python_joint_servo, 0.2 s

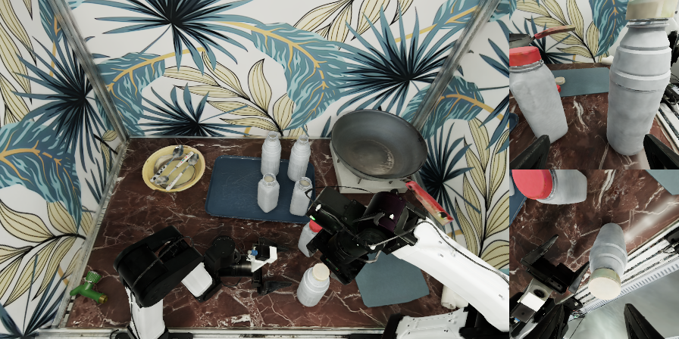R joints 55 78 89 -90 -1 99, 138 -107 246, 7 18 -98, -69 -70 -18, 58. L joints -45 106 21 76 43 9, 180 -36 101, 3 -99 -10, -100 -2 -3, 89. Camera -97 51 884, 61 -1 -79, 0 -100 1
right.servo_j([0.956, 1.354, 1.562, -1.573, -0.025, 1.728])
right.gripper.move(0.058)
left.servo_j([-0.789, 1.856, 0.373, 1.332, 0.759, 0.164])
left.gripper.move(0.089)

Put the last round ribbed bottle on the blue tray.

right.servo_j([0.993, 1.371, 1.566, -1.587, 0.009, 1.805])
left.servo_j([-0.825, 1.883, 0.366, 1.339, 0.765, 0.150])
left.gripper.move(0.090)
